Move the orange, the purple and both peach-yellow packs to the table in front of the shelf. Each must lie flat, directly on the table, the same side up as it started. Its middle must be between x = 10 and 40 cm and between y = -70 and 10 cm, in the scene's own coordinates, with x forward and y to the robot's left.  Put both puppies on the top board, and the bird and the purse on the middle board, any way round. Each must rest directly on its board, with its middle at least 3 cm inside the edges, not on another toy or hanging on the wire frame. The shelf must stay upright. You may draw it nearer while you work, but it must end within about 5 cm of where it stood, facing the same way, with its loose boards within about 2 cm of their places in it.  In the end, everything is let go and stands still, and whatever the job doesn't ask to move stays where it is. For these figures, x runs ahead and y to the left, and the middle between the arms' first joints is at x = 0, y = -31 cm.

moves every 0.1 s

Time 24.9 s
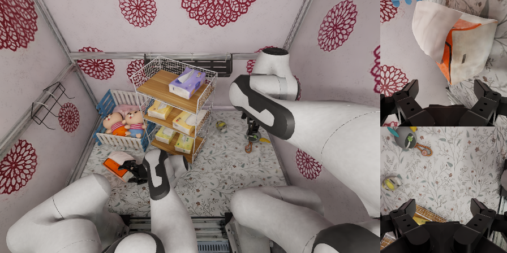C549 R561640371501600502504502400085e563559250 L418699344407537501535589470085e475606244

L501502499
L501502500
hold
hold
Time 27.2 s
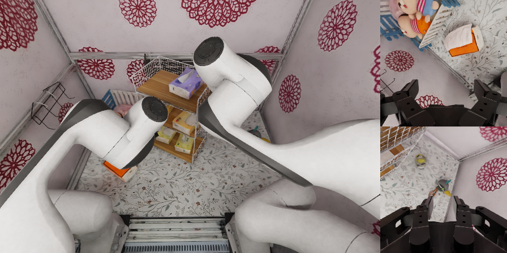C549 R542606376541579546574441534028e581563246 L431632347445579526542553426085e419585221

R463449498487453460490 L466503531491497468500
R460453500486455458500 L471510538492493466500
R455460503484456456489 L480521548494487463500
R450467506483457455489 L487528555495483462500
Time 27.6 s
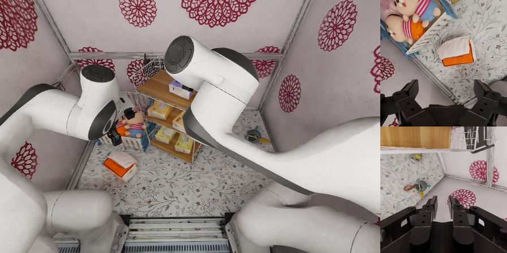C549 R531592375546567559521428566016e584562250 L420634358471594516565532431085e421576229

R444476509482457454492 L494537565496477464500
R440483511481458453500 L499543573496473466500
R436492512480459452492 L506550579495468470500
R433497513479460451492 L511555582494465474500
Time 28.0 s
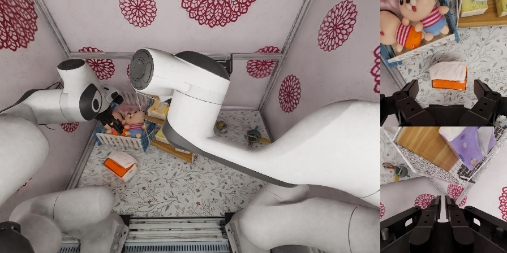C549 R515588376546557568459445573006e581557259 L416647376498599511589506454085e423560252

R432501516479461452495 L514559584494464477500
R432503518479462452500 L516560585494464478500
R452504534483468460500 L516552576495469481500
R470506548486474467500 L515544567496474484500
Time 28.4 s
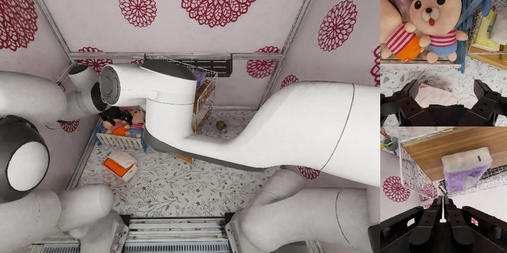C549 R499590381543551575419486556004e573552270 L417664397515599508598486489085e417551283

R496506563491484479496 L513526547498484490500
R516507572494491488514 L512511530500492494500
R520513561497495494500 L511500517501497496500
R516520548499497497500 L511493510502499498500
